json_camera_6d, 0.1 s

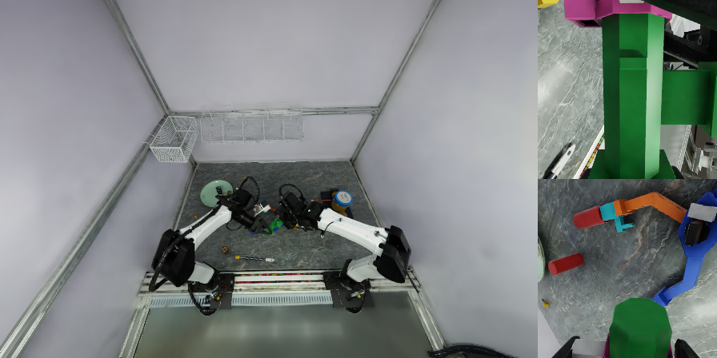R 51 176 792, -40 21 89, 65 75 11, 55. L -9 237 750, 80 55 23, 41 -22 -88, 39. Camera 889, -1 -62 -78
{"right": {"position": [0.051, 0.176, 0.792], "rotation": [0.646, -0.624, 0.439, 0.650, 0.752, 0.112], "gripper": 0.055}, "left": {"position": [-0.009, 0.237, 0.750], "rotation": [0.439, -0.801, 0.407, 0.410, -0.224, -0.884], "gripper": 0.039}}

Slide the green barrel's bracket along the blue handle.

{"right": {"position": [0.060, 0.176, 0.781], "rotation": [0.644, -0.632, 0.432, 0.661, 0.743, 0.103], "gripper": 0.055}, "left": {"position": [-0.011, 0.239, 0.751], "rotation": [0.437, -0.798, 0.416, 0.417, -0.230, -0.880], "gripper": 0.000}}
